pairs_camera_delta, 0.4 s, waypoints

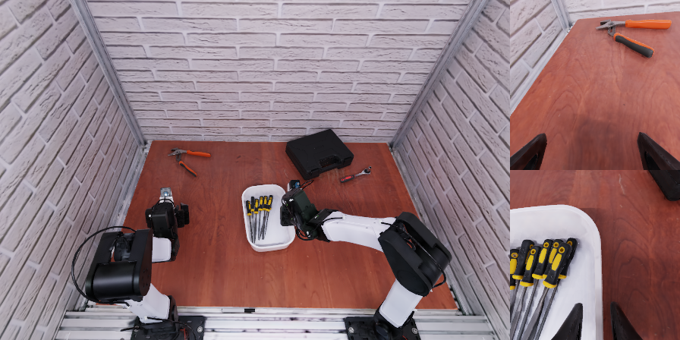R 118 144 947, -20 -5 98, 98 -2 20, 25. L -312 137 953, -30 -35 89, 95 -6 30, 85. Camera 886, 1 -63 -78

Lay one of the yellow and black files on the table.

R: position x=-27 y=-38 z=-45 rotation rx=-12.8 ry=+5.2 rz=+4.3 grip=+1 | L: position x=+0 y=+0 z=+0
